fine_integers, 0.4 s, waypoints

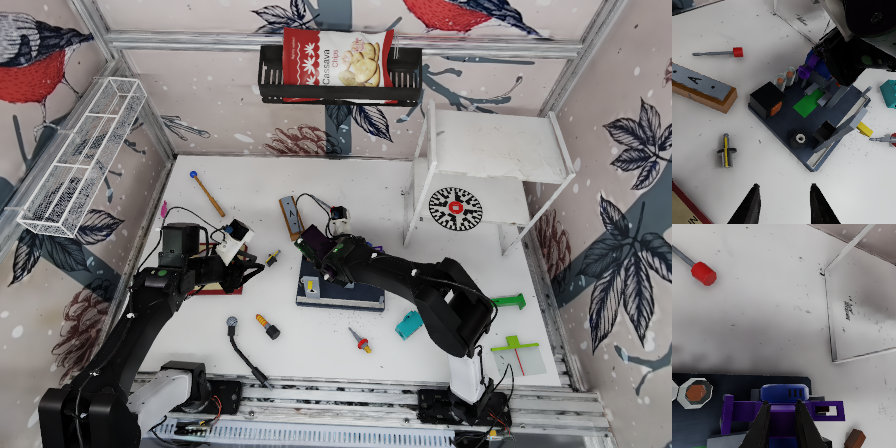R 363 -56 104, 70 -31 -64, -4 -91 40, 18. L 263 181 171, 44 -68 -58, -74 -65 20, 31. Camera -108 -19 932, 54 2 -84, 4 -100 0
36343,-5612,10441,25264,1639,10552,1751,26343,18132,17143,22344,-8763,10033,3143

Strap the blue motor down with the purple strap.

36496,-6076,10966,27019,764,11425,0,26394,18099,17216,22324,-8821,10078,3130
